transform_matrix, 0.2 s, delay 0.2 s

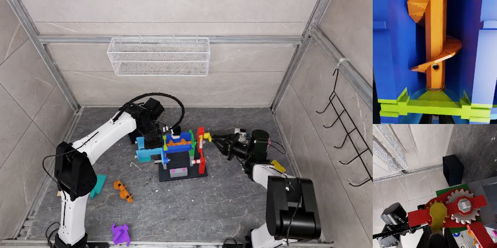R 384 -192 188, 58 80 -17, -25 -2 -97, 16. L 378 42 147, 11 -24 -96, -99 -16 -7, 10. Camera -115 -77 873, 65 1 -76, 1 -100 0
right matrix: 0.777 -0.252 0.576 0.384 -0.600 -0.025 0.799 -0.192 -0.188 -0.967 -0.171 0.188; gripper: 0.016
left matrix: 0.135 -0.985 0.106 0.378 -0.957 -0.157 -0.243 0.042 0.256 -0.069 -0.964 0.147; gripper: 0.010

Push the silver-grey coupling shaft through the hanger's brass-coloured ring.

right matrix: 0.778 -0.251 0.575 0.384 -0.600 -0.025 0.800 -0.192 -0.187 -0.968 -0.170 0.188; gripper: 0.013
left matrix: 0.139 -0.985 0.106 0.378 -0.957 -0.161 -0.241 0.038 0.254 -0.069 -0.965 0.148; gripper: 0.000
